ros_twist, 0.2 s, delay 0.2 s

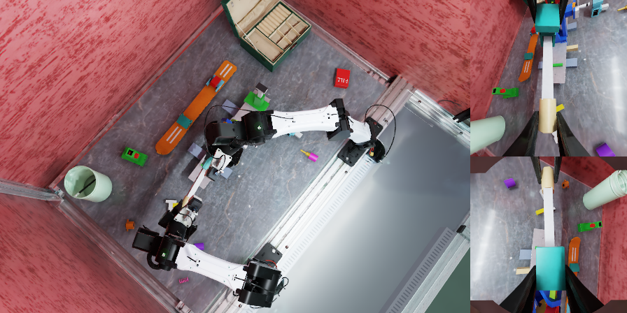R 341 127 207, 23 52 -82, 92 16 35, 36. L 318 294 182, 38 -64 -67, -92 -18 -35, 23. Camera 149 255 1323, 13 -16 -98, -77 -64 0

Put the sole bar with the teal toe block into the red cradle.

right_twist: {linear: {x: 0.044, y: -0.096, z: -0.003}, angular: {x: -0.09, y: 0.02, z: -0.04}}
right_gripper: {position: 0.000}
left_twist: {linear: {x: 0.001, y: -0.003, z: 0.001}, angular: {x: 0.00, y: 0.00, z: 0.00}}
left_gripper: {position: 0.000}
